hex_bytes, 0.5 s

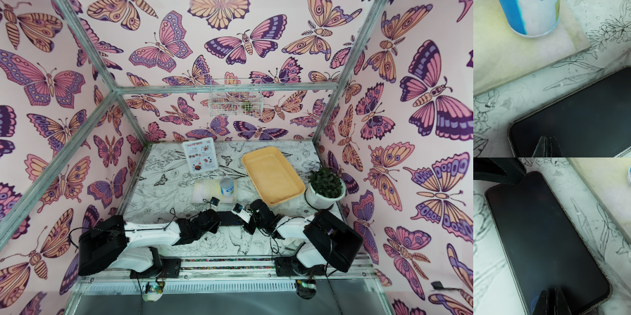R 1 866 314, -68 67 30, 42 3 91, 4. L -114 844 329, 30 71 63, 91 -1 -42, 4. Camera 891, -1 77 63, 100 2 0

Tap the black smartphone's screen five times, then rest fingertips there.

9049476037F48657E532C9585E374A7F2782829332
